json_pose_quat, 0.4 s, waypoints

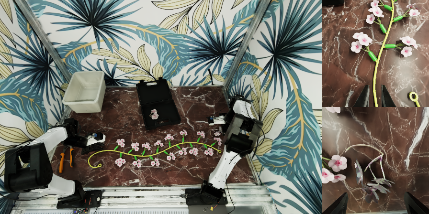R 357 -468 48, 1 4 -100, 100 -9 0, 83. L 240 236 66, 6 -66 -75, -99 -11 1, 19. Camera -99 -74 880, 60 -2 -80, -2 -100 1
{"right": {"position": [0.357, -0.468, 0.048], "rotation": [0.013, -0.738, -0.674, -0.016], "gripper": 0.083}, "left": {"position": [0.240, 0.236, 0.066], "rotation": [0.241, 0.695, -0.624, 0.263], "gripper": 0.019}}

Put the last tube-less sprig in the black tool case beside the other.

{"right": {"position": [0.361, -0.471, 0.022], "rotation": [0.013, -0.739, -0.674, -0.016]}, "left": {"gripper": 0.020}}
